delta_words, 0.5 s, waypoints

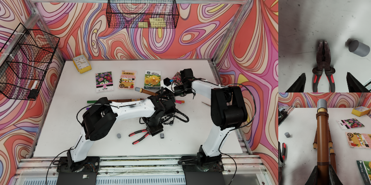R 109 722 481, -93 36 0, 0 -2 100, 19. L 74 810 321, 0 100 0, 45 0 -89, 65. Camera 854, 1 82 57, 100 -1 0

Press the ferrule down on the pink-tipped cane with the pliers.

R right 0 tipaway 0 close 19 L right 1 down 20 away 5 tipaway 0 open 1
